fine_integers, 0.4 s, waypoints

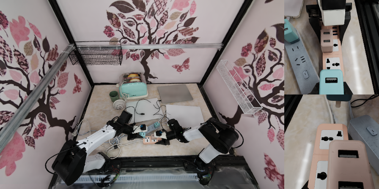R 160 -38 19, -6 83 -56, 100 6 -1, 49. L 166 69 105, -3 -72 -69, -100 4 1, 26. Camera -123 63 877, 64 -1 -77, -2 -100 -1
16046,-3788,1888,-15690,-16671,-8319,4884,16553,6928,10538,17096,-17748,7201,2607

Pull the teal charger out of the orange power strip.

15872,-4075,2231,-15878,-16583,-8120,7224,18335,13459,11385,19047,-18213,4874,0
